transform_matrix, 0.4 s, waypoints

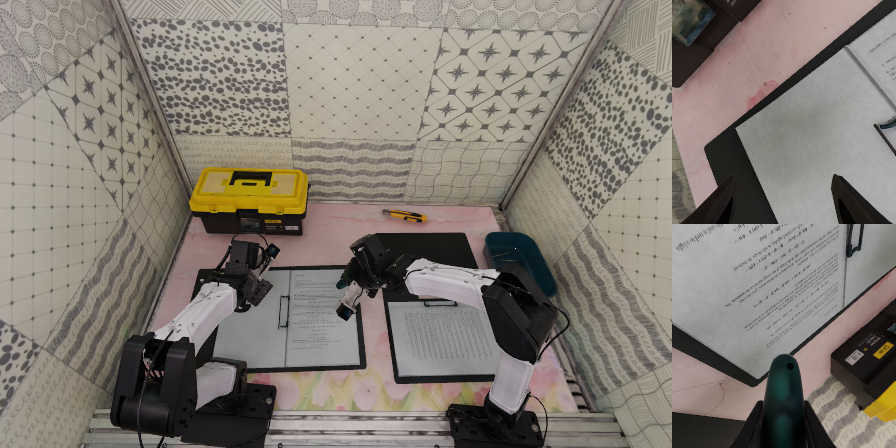R 306 54 101, 41 45 -79, 20 80 56, 26. L 276 322 97, 57 15 -81, -38 -82 -42, 68. Camera -208 67 902, 66 4 -75, 8 -100 3
right matrix: -0.891 0.201 0.407 0.306 0.387 0.805 0.450 0.054 -0.237 0.559 -0.795 0.101; gripper: 0.026
left matrix: 0.726 -0.383 0.571 0.276 -0.552 -0.821 0.150 0.322 0.411 -0.424 -0.807 0.097; gripper: 0.068

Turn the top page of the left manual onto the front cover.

right matrix: -0.812 0.276 0.515 0.359 0.514 0.755 0.406 0.013 -0.277 0.594 -0.755 0.129; gripper: 0.000
left matrix: 0.622 -0.460 0.633 0.254 -0.672 -0.729 0.130 0.267 0.402 -0.507 -0.763 0.111; gripper: 0.069
